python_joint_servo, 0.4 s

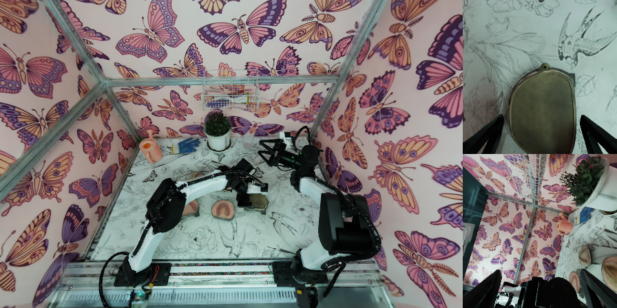R joints -3 95 50 54 -64 85, 411 -175 277, 48 87 7, 24 -6 -97, 95. L joints -49 132 104 -39 26 46, 291 -148 50, -9 -56 -82, -98 18 -1, 95. Camera -49 -48 798, 64 0 -77, -1 -100 -1
right.servo_j([-0.050, 1.652, 0.880, 0.935, -1.118, 1.476])
right.gripper.move(0.095)
left.servo_j([-0.862, 2.299, 1.818, -0.675, 0.446, 0.806])
left.gripper.move(0.095)

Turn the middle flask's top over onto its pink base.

left.servo_j([-0.868, 2.239, 1.904, -0.811, 0.369, 0.620])
